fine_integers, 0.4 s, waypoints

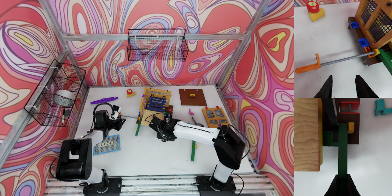R 259 -53 78, 38 -8 -92, -23 -97 -1, 14. L 366 227 91, 67 -47 -57, -47 -87 17, 35. Camera -119 63 905, 63 -1 -77, -2 -100 -1
25926,-5320,7788,30276,-3514,6092,1362,36575,22681,9075,24412,-5020,12029,3535

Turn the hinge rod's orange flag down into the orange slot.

25900,-5301,7775,30282,-3520,6084,0,37238,25395,8925,22163,1061,11516,3638
